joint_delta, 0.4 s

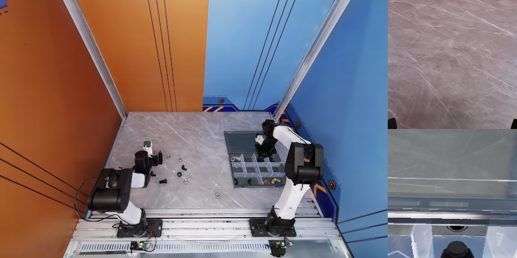R joints -5 112 83 -63 0 -7, 348 -334 60, -4 0 -100, 3 -100 0, 15. L joints 0 91 20 44 -1 2, 377 305 70, 90 1 -44, -1 -100 -5, 95. Camera -123 56 875, 65 0 -76, 0 -100 0

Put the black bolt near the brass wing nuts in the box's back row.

R497512477549497497485
